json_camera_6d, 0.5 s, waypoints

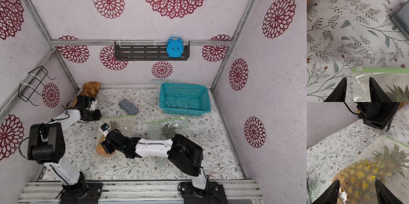R -260 211 800, -72 1 69, 59 -50 63, 59. L -372 99 970, 12 19 97, 99 -12 -10, 37. Camera 883, 0 -64 -76
{"right": {"position": [-0.260, 0.211, 0.800], "rotation": [-0.357, -0.864, -0.356, 0.591, -0.503, 0.630], "gripper": 0.059}, "left": {"position": [-0.372, 0.099, 0.970], "rotation": [-0.093, -0.975, 0.201, 0.988, -0.115, -0.100], "gripper": 0.037}}

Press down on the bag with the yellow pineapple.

{"right": {"position": [-0.267, 0.204, 0.796], "rotation": [-0.329, -0.865, -0.379, 0.590, -0.502, 0.632], "gripper": 0.059}, "left": {"position": [-0.369, 0.105, 0.970], "rotation": [-0.088, -0.973, 0.214, 0.985, -0.117, -0.126], "gripper": 0.037}}
